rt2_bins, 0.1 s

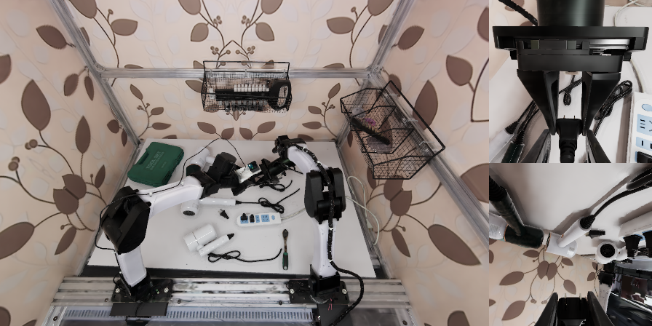R 382 -90 141, -17 78 -60, -92 -35 -20, 27. L 370 -70 160, 42 -67 -61, -90 -37 -21, 33. Camera -121 -58 878, 63 1 -78, 1 -100 -1

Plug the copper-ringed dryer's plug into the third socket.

0 128 128 128 128 128 128 211 127 128 127 130 130 128 199
